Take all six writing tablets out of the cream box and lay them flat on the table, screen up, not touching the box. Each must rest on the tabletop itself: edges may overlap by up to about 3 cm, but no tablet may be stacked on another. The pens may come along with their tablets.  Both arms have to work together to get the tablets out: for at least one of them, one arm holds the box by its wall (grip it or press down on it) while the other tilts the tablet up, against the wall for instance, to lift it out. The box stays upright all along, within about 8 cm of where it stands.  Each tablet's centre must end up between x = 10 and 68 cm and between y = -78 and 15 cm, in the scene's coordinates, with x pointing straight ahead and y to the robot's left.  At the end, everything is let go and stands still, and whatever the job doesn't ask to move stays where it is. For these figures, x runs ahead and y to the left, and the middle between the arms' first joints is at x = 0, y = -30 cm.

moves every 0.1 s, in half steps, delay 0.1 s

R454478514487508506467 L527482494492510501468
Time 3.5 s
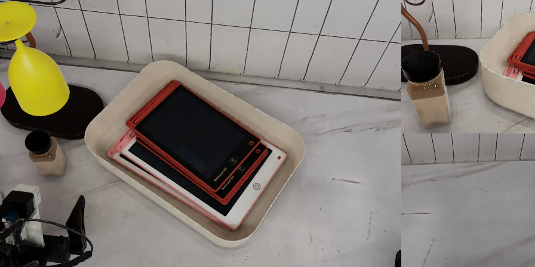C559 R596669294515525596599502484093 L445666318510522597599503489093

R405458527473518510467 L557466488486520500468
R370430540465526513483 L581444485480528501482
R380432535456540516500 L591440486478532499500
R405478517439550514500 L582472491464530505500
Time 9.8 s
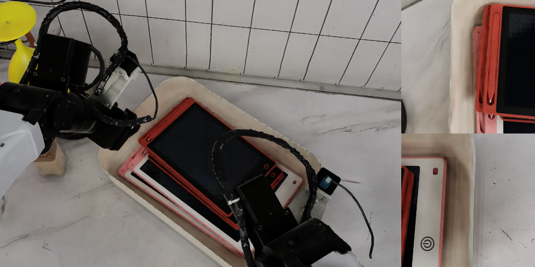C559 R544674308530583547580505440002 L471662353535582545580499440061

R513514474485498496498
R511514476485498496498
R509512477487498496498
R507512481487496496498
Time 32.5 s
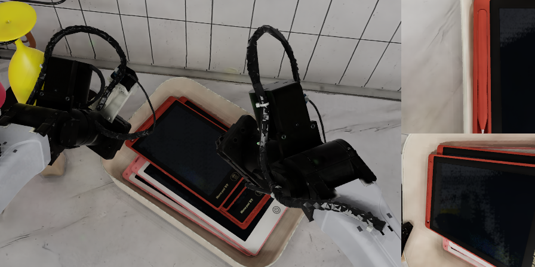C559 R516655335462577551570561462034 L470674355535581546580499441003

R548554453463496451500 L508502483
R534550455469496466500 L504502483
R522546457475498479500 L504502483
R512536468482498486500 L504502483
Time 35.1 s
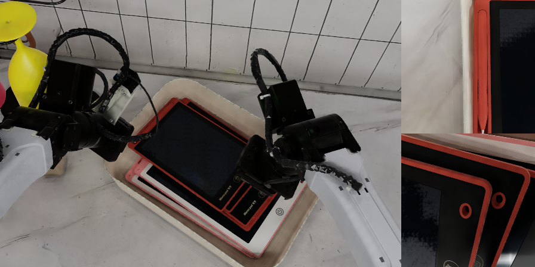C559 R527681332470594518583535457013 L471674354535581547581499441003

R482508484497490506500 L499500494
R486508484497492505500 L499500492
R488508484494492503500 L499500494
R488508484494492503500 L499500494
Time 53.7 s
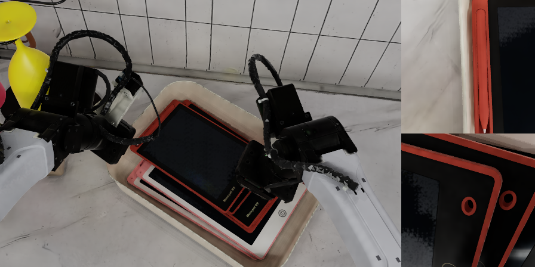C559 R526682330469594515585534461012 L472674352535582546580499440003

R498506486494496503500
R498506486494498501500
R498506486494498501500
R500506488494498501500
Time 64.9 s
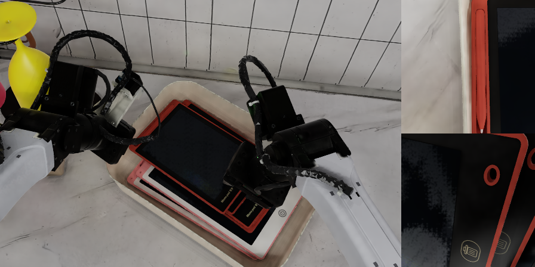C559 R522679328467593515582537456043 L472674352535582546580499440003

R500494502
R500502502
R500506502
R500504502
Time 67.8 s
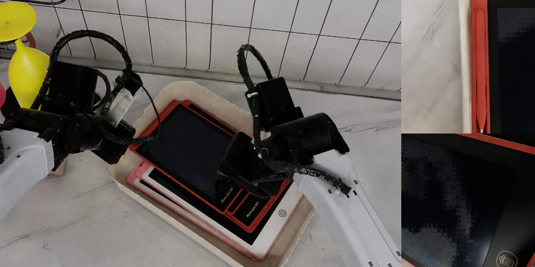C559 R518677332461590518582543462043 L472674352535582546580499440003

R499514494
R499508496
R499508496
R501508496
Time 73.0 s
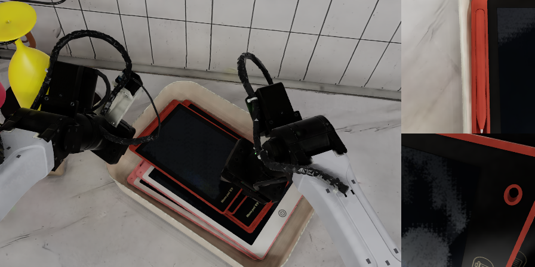C559 R521680330465592515582538458043 L472674352535582546580499440003

R478498505505490505500
R481498507505492505500
R483498506507492505500
R483498506507494505500
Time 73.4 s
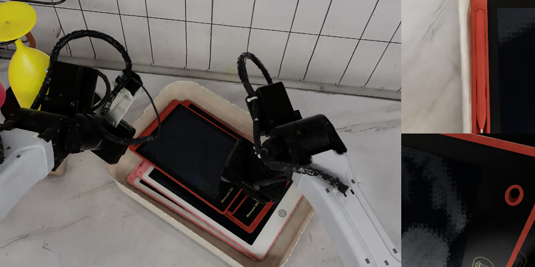C559 R521680330464592514583538459043 L472674352535582546580499440003

R485500506507494505500
R483500506507494505500
R483500506507494505500
R483498506505494505500
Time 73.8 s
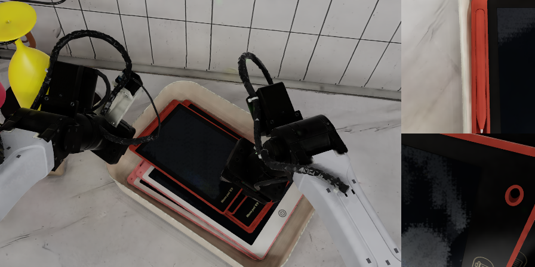C559 R521680330464592514583539459043 L472674352535582546580499440003

R483498506505494505500
R483498508505494505500
R483500508507494505500
R483498506507494505500
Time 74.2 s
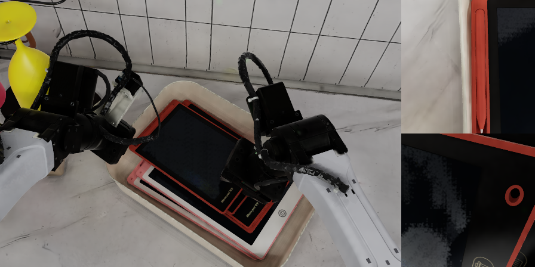C559 R521680330464592514583539459043 L472674352535582546580499440003

R483500506507494505500
R483500508507494505500
R483500508506494503500
R485500508506494503500
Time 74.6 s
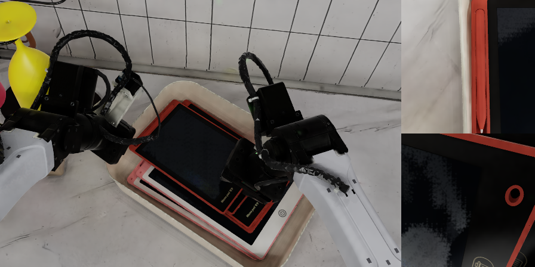C559 R521680330464592514583539459043 L472674352535582546580499440003

R481494509509490505500
R479490511509488505500
R479490511512486502500
R479488511516484500500
R479488511520486499500
R477486511524486499500
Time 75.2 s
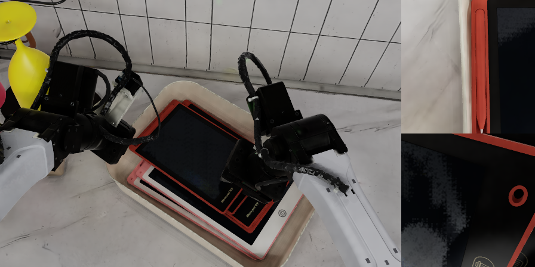C559 R521680330464592514584539462043 L472674352535582546580499440003

R477486511528488496500
R477484511532488496500
R479484511533488493500
R480484513535490493500
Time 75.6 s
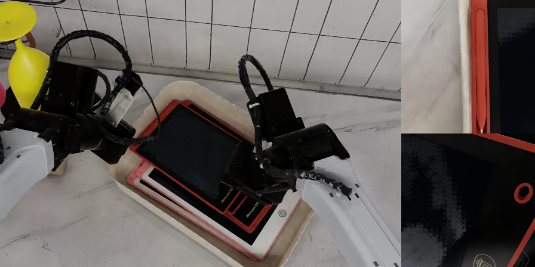C559 R521680330464591520585541467043 L472674352535582546580499440003

R480484513537492493500
R480482513537492493500
R480482515539492493500
R480482513541492492500
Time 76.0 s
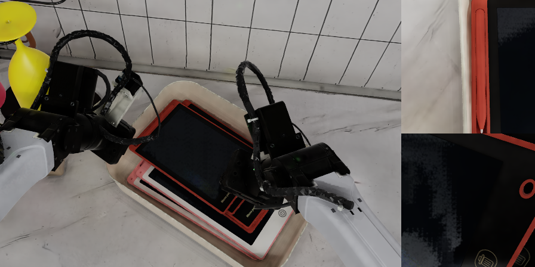C559 R520680329467589530587541474043 L472674352535582546580499440003

R480482515542492494500
R480480515542492494500
R480480515542494496500
R482480515544494496500
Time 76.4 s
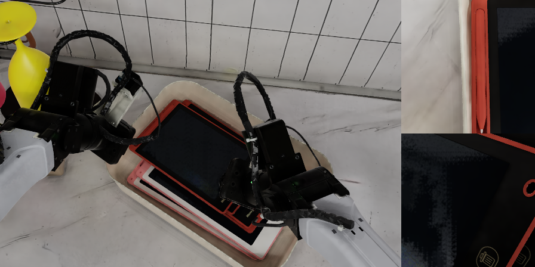C559 R521680329470585543589541482043 L472674352535582546580499440003

R482480517544498498500
R482480515542500498500
R482480515532500500500
R482480515524498501500
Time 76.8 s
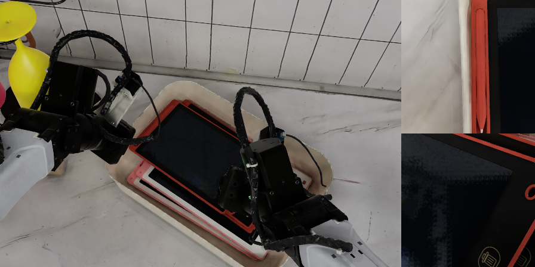C559 R521680329472578556591541488043 L472674352535582546580499440003

R482482513516496502500
R483482510512496502500
R483482508510496503500
R483482508510496503500
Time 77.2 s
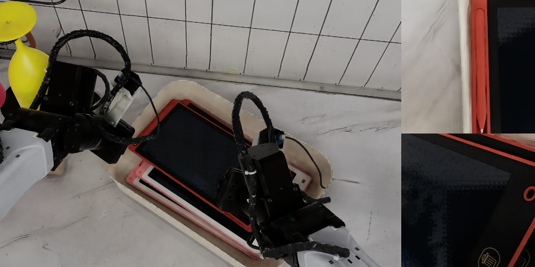C559 R520680330474576559591540489043 L471674352535582546581499441003

R483482508510496503500
R483482508510496503500
R483482508510496503500
R483482508511496505500
R483482508511496505500
R481482509511496505500
R481482507511496505500
R491490505505516503500
R501498504500536502500
R500502502490546503500
R502506498480550505500
R501508494469544510500
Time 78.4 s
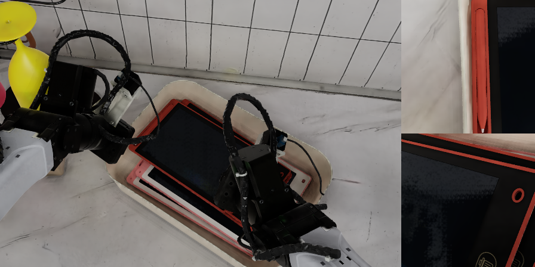C559 R521680331483576562589539476043 L471674352535582546581499441003

R499508490466538515500
R494510485462526517500
R491510481461516522500
R489510479459504524500
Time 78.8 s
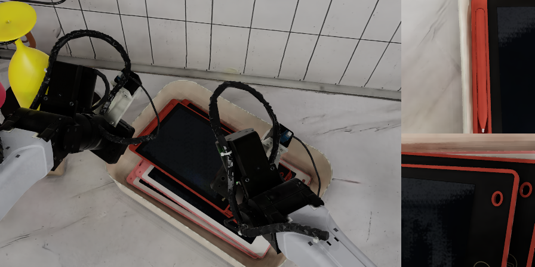C559 R522680333491583555581538456043 L471674352535582546581499441003

R485510476459496528500
R482508472459486528500
R480508470461478525500
R480508468465472523500
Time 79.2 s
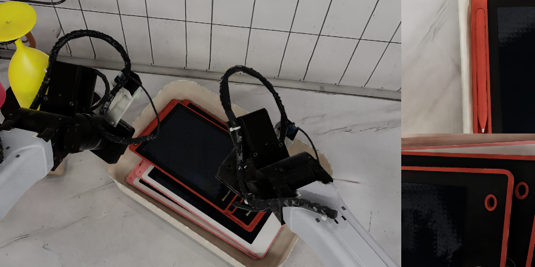C559 R523680334483589542577538450043 L471674352535582546581499441003

R479508466466468521500
R477508467472466516500
R476506469474466516500
R478506471480468513500
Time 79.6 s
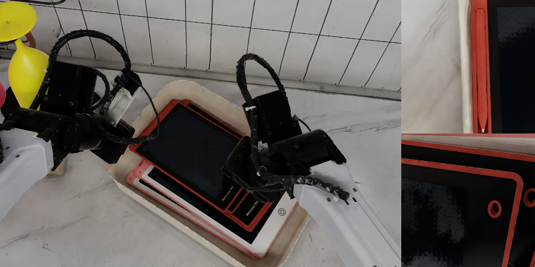C559 R523680334471592528579539453043 L471674352535582546581499441003

R474504473482470513500
R473502477487474510500
R469500482491478509500
R469500482495484509500
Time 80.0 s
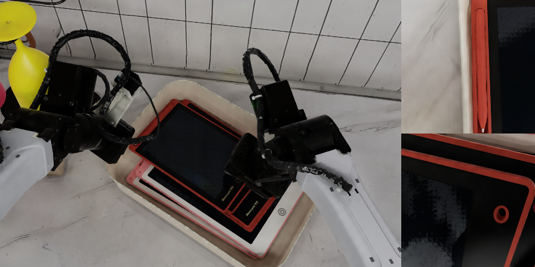C559 R523680334466592520582539457043 L471674352535582546581499441003

R471500482497486508500
R470500484497488508500
R472500484497490506500
R472500484497490506500
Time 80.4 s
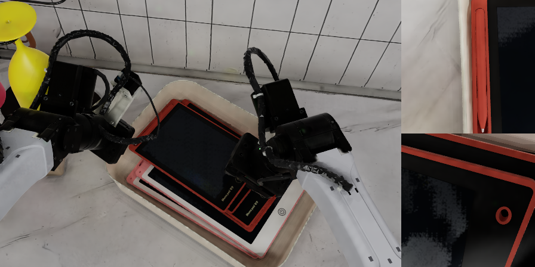C559 R523680333465592519582539459043 L471674352535582546580499441003

R472500484497490506500
R472500484497490506500
R472500484497490506500
R470500484497490506500
R470500484497490506500
R472500484497490506500
R472500484497490506500
R472500484497490506500
R469490498506484513500
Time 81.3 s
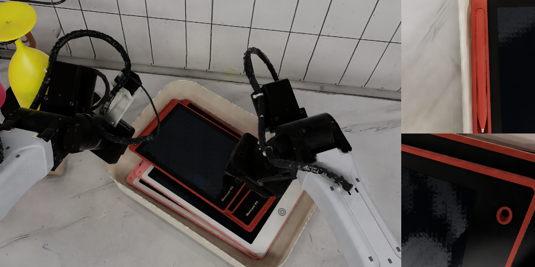C559 R523680333465592518583539460043 L471674352535582546580499441003

R467480513515478518500
R468478516518480512500
R471480522523484503500
R468474531530486500500
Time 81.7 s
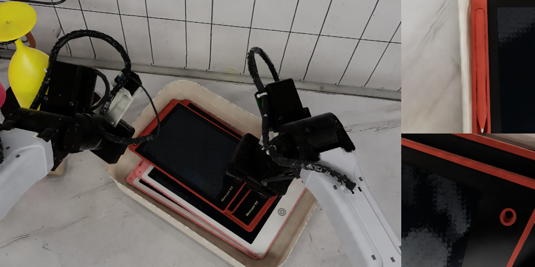C559 R522680333462591517583542463043 L471674352535582546580499441003

R465470537538488499500
R465466537544488498500
R463464537548488497500
R463460539550488497500
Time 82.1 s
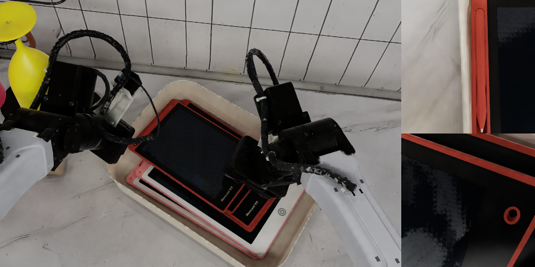C559 R522680333463591521585542468043 L471674352535582546580499441003

R463458539552488499500
R463454539554490499500
R463452539557490500500
R463448539559492500500
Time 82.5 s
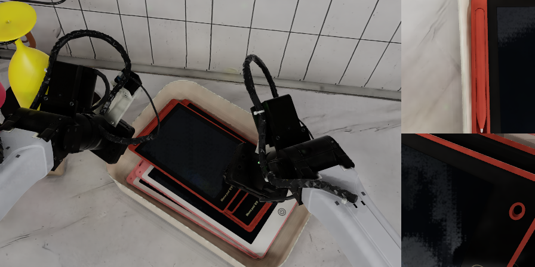C559 R522680332466589531588542476043 L471674352535582546580499441003

R463444539559492502500
R463440539563492502500
R463436537565492503500
R464436535565492503500
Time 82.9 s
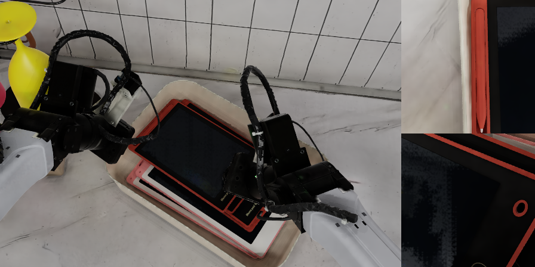C559 R522680332469584544590541484043 L471674352535582546580499441003

R464434531563492505500
R471442524555498507500
R476448519549504505500
R482456517535520505500
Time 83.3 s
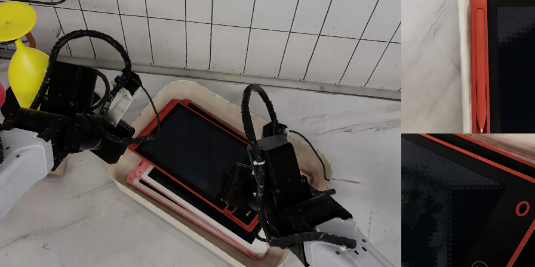C559 R522680332472576559591541492043 L471674352535582546580499441003

R487464512521536507500
R487466512514548510500
R489466512510554515500
R485464512509556519500
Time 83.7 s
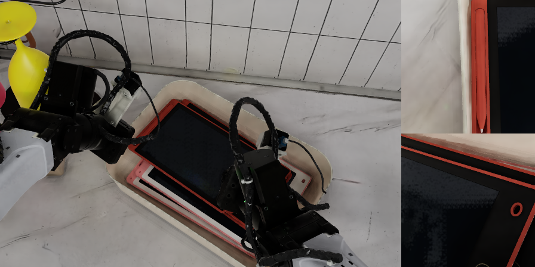C559 R522679333483571568590539482043 L471674352535582546580499441003

R484462512507554523500
R478456513508548529500
R472450514511540535500
R466442515515530538500
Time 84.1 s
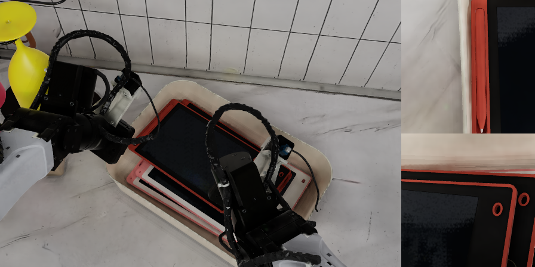C559 R523679334498570572581543460043 L471674352535582546580499441003

R462436517522524541500
R462434515524516539500
R463432513524510539500
R467436509522504531500
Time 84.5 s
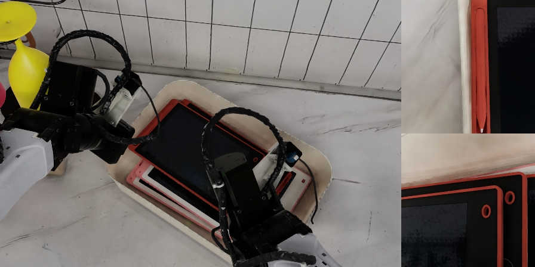C559 R523679334503568573571550451043 L471674352535582546580499441003

R470442504518500526500
R470442504515498522500
R468442504515496522500
R468442504513496520500
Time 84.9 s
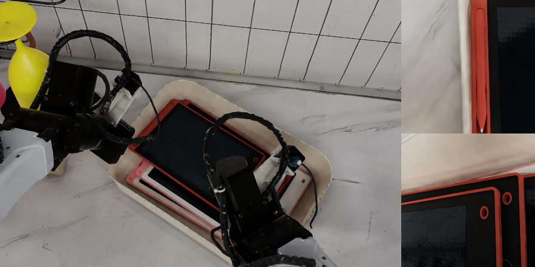C559 R524679334503566575568554450043 L471674352535582546580499441003

R468444504513496520500
R468442504513496520500
R468444504513496520500
R468444504513496520500
R468444504513496520500
R468444504513494520500
R468444504513494518500
R468444504513494518500
R468444504513494518500
R468444504513494518500
R500500500500500500500
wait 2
R496498501
R493508491490494497500
R489518481477490495500
R485520478465484497500
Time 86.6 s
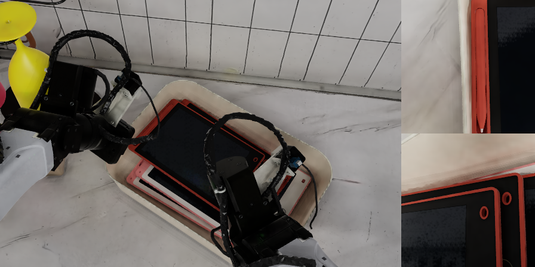C559 R524679334503566575568554450043 L471674352535582546580499441003

R484522474458478500500
R482520470452472506500
R477518467451468511500
R477518463452466515500
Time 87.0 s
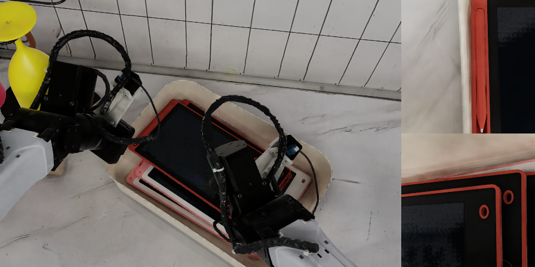C559 R523679335500576565572545447043 L471674352535582546580499441003

R474516459452466517500
R472514459452468521500
R472512457454470520500
R472510455457468522500
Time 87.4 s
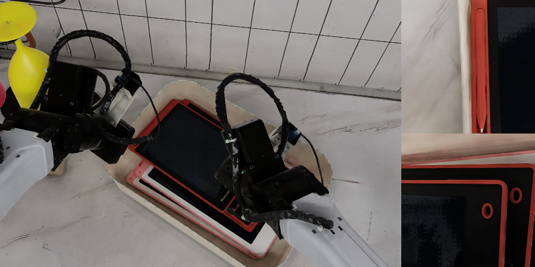C559 R523680335488586550575541448043 L471674352535582546580499441003

R472508455459466522500
R471508453461464522500
R473508453462464519500
R471506453468462518500
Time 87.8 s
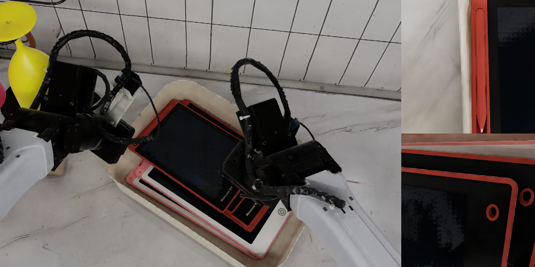C559 R523680334476590536578540451043 L471674352535582546580499441003

R470502456472462516500
R467500462478464515500
R466498470482468515500
R465496477488474514500
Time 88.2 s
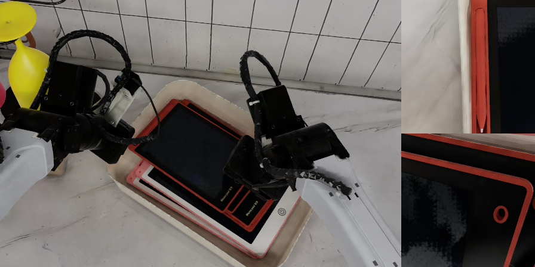C559 R522680334468592524582540458043 L471674352535582546580499441003

R465494483494480513500
R465494483495484511500
R466494485497488510500
R466494485497490510500
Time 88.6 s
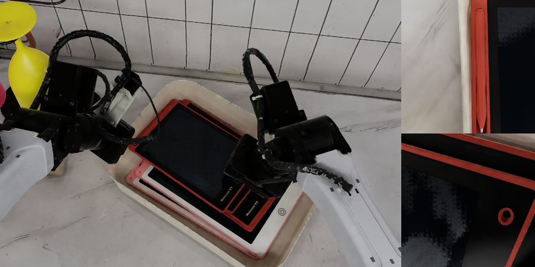C559 R522680333466592520583540461043 L471674352535582546580499441003

R466494485497490510500
R466494485497490510500
R466494485497490510500
R468494484497490510500
R468494486497492510500
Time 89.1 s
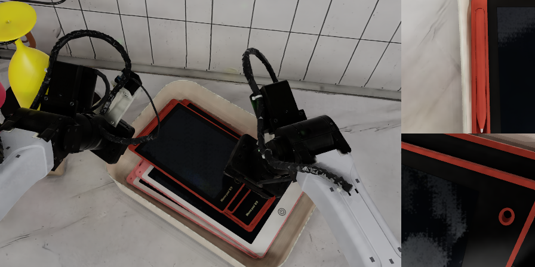C559 R522680333466592520584540462043 L471674352535582546580499441003

R468494486497492510500
R468494486497492510500
R468494486497492510500
R468494486497492510500
R468494486497492510500
R468494486497492510500
R468494486497492510500
R468494486497492510500
R466486501506492511500
R464478515514490512500
R462476517516486512500
R461474522520482511500
R459472526526482511500
